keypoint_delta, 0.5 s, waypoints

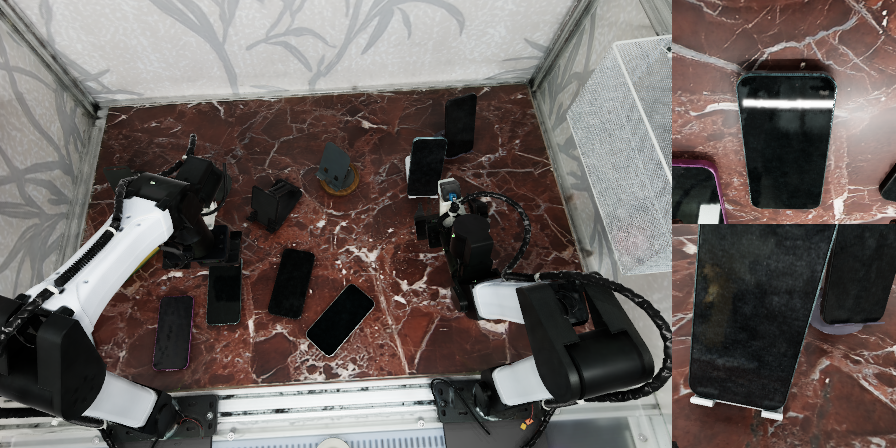R 214 787 380, -3 40 92, 98 -18 11, 91. L -254 758 246, -1 100 -7, 100 1 6, 90. Camera 864, -2 92 39, 100 2 0

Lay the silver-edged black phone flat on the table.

R491461486501492506505517492 L500495501503501505494500504
